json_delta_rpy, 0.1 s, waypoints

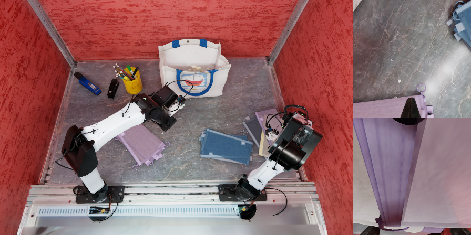R 155 -508 14, -32 -13 -94, 38 -92 0, 79. L 276 8 147, 22 -26 -94, -76 -65 0, 0. Camera -142 -30 982, 47 0 -88, -1 -100 -1

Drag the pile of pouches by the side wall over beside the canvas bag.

{"right": {"position": {"x": 29.4, "y": 9.6, "z": 0.0}, "rotation": {"roll": 1.0, "pitch": -2.2, "yaw": -1.4}, "grip": 0.84}, "left": {"position": {"x": 0.2, "y": 0.5, "z": -0.5}, "rotation": {"roll": -0.1, "pitch": -0.1, "yaw": 0.0}}}
